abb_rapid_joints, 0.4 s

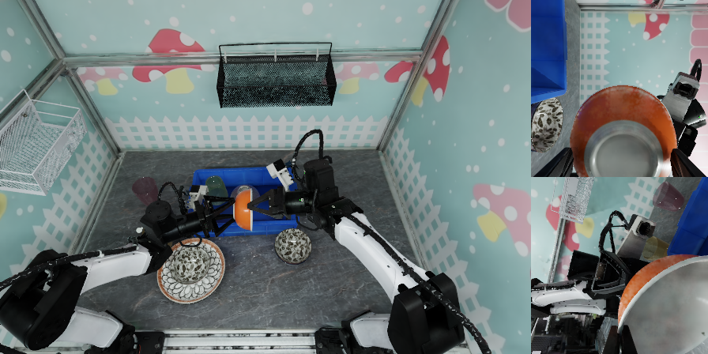R joints 21 76 58 -10 -60 42, 271 -41 285, 9 97 -24, 36 -26 -90, 3. L joints -29 83 32 52 39 -90, 293 23 230, 38 -92 -1, 0 -1 100, 75. Camera -127 -69 884, 64 0 -77, -1 -100 0
T_ROB_R: MoveAbsJ [21.4,76.4,57.8,-9.6,-59.8,42.5], vmax, fine, tool0;
T_ROB_R: g_MoveTo 2.8;
T_ROB_L: MoveAbsJ [-29.1,83.5,31.5,52.3,38.9,-89.6], vmax, fine, tool0;
T_ROB_L: g_MoveTo 75.3;

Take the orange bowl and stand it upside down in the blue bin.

T_ROB_R: MoveAbsJ [21.3,76.5,57.9,-9.9,-59.9,42.3], vmax, fine, tool0;
T_ROB_R: g_MoveTo 0.0;
T_ROB_L: MoveAbsJ [-29.1,83.3,31.7,52.0,38.9,-89.7], vmax, fine, tool0;
T_ROB_L: g_MoveTo 33.3;
